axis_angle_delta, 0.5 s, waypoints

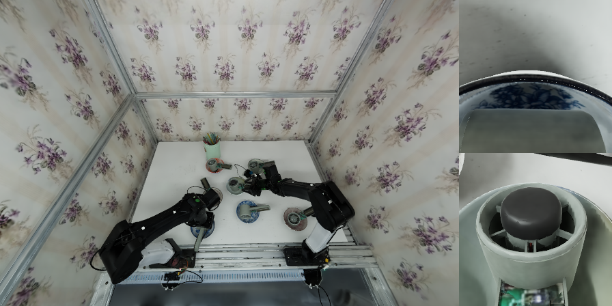R 331 -44 78, 27 75 -60, 94 -35 -2, 49. L 138 174 73, 5 0 -100, -19 -98 -1, 57. Camera -122 58 896, 65 -2 -76, -2 -100 1

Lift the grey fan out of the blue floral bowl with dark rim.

right position: -2.9 -2.6 5.7; rotation: -0.90 -0.42 0.14 4.9; gripper: 5.0
left position: 0.1 -0.8 7.2; rotation: -0.56 -0.04 0.83 2.3; gripper: 1.6
